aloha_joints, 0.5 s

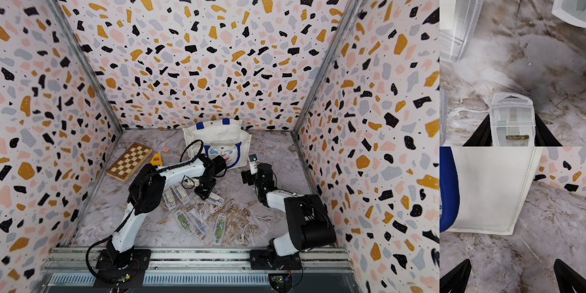R joints 9 85 28 28 0 -11, 386 -242 96, 87 13 -48, 24 -95 18, 91. L joints -49 129 102 -67 1 -113, 275 -10 32, -4 3 -100, 90 -43 -5, 42. Camera -148 -63 884, 65 -1 -76, 0 -100 2
[-0.856, 2.246, 1.789, -1.174, 0.010, -1.965, 0.46, 0.156, 1.484, 0.485, 0.494, 0.006, -0.193, 1.00]

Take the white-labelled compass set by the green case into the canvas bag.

[-0.634, 1.989, 1.891, -1.467, 0.098, -1.899, 0.34, 0.352, 1.408, 0.912, -0.410, -0.363, -0.506, 1.00]
